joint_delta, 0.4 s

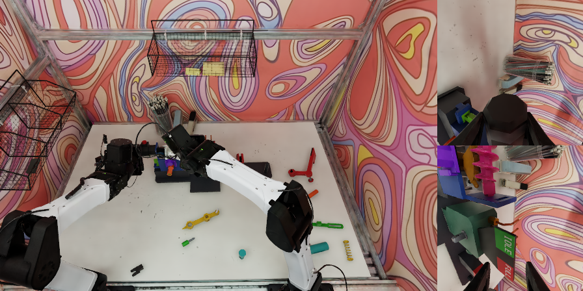R joints 49 114 107 -43 37 -57, 413 16 231, 80 1 -61, 61 2 80, 39. L joints -14 86 52 2 -13 -98, 438 238 166, 86 2 -51, 51 2 86, 45. Camera -129 -56 880, 64 0 -77, -1 -100 0

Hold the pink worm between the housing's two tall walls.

R500500500500500500499 L481534329962478552486
